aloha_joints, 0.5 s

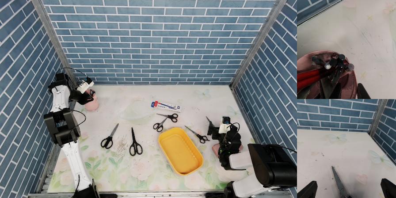R joints -1 89 11 65 8 -6, 358 -338 99, 96 -16 -23, -13 -98 14, 88. L joints 22 137 127 -61 35 52, 529 408 114, 44 -45 -78, -63 -77 8, 21. Camera -118 78 887, 64 -2 -77, -1 -100 2
[0.384, 2.388, 2.213, -1.070, 0.615, 0.913, 0.24, -0.020, 1.561, 0.193, 1.139, 0.139, -0.099, 1.00]

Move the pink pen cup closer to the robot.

[0.376, 2.325, 2.097, -0.936, 0.623, 0.904, 0.22, -0.020, 1.561, 0.193, 1.139, 0.139, -0.099, 1.00]
